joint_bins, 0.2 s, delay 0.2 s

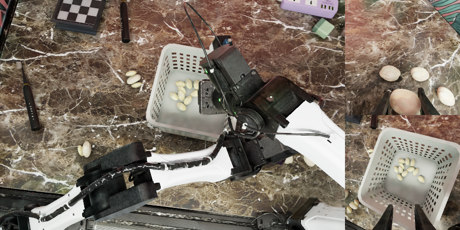R joints 42 80 70 -49 7 34, 278 -86 195, 46 25 -85, 14 -97 -21, 29. L joints -72 136 101 -6 -20 -34, 230 -271 60, 52 -57 -63, -58 -78 24, 37. Camera -10 -7 883, 33 0 -94, -1 -100 -1

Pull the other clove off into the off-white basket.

128 128 128 128 128 127 76 128 130 129 127 127 128 0
